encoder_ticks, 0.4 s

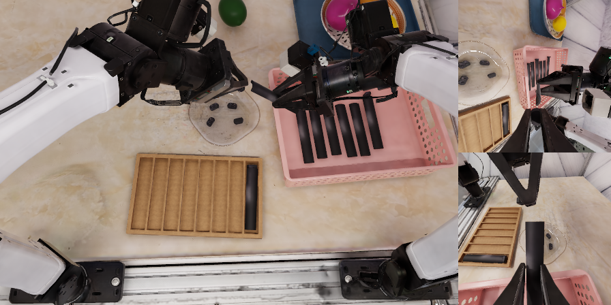R joints 13 101 67 -38 -57 -67, 323 -90 143, 0 86 -52, 100 -1 -2, 20. L joints -35 94 76 -31 27 -53, 317 -7 199, 22 -70 -68, 4 -69 72, 11. Camera -5 16 710, 36 -2 -93, -1 -100 1
2191,3199,2807,1618,1396,1285,20,1647,3123,2909,1699,2360,1450,11

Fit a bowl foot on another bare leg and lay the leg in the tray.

2193,3186,2806,1624,1397,1291,0,1644,3108,2903,1729,2338,1436,0
